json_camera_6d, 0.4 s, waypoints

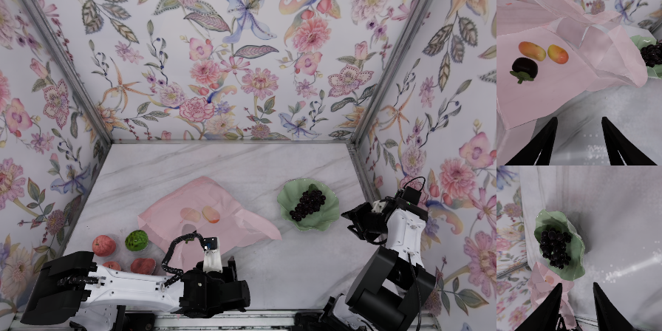R 318 176 838, -38 15 91, 47 88 5, 42. L -79 283 782, 11 -21 97, 98 -11 -13, 62. Camera 884, 1 -64 -77
{"right": {"position": [0.318, 0.176, 0.838], "rotation": [0.799, -0.447, 0.402, 0.469, 0.882, 0.049], "gripper": 0.042}, "left": {"position": [-0.079, 0.283, 0.782], "rotation": [-0.136, -0.971, -0.199, 0.985, -0.111, -0.132], "gripper": 0.062}}

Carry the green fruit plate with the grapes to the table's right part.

{"right": {"position": [0.318, 0.175, 0.837], "rotation": [0.800, -0.447, 0.402, 0.469, 0.882, 0.048], "gripper": 0.042}, "left": {"position": [-0.085, 0.284, 0.755], "rotation": [0.131, -0.988, -0.077, 0.986, 0.138, -0.090], "gripper": 0.062}}
